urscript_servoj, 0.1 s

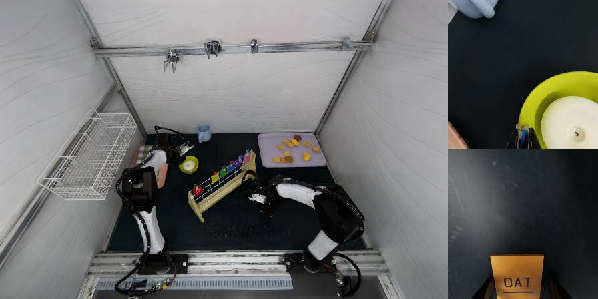R joints 32 96 53 -48 0 -27, 225 -165 13, -1 -1 -100, 86 -52 0, 45. L joints 2 117 86 -25 17 54, 513 279 82, 54 -27 -79, -74 -60 -30, 8. Camera -121 33 895, 64 1 -77, -1 -100 -2
servoj([0.5564, 1.6790, 0.9321, -0.8408, 0.0071, -0.4671]) # right
rq_move(132) # right
servoj([0.0336, 2.0426, 1.5005, -0.4379, 0.3007, 0.9460]) # left
rq_move(234) # left

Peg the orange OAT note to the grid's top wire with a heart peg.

rq_move(131) # right
servoj([0.0336, 2.0426, 1.5007, -0.4379, 0.3021, 0.9460]) # left
rq_move(255) # left
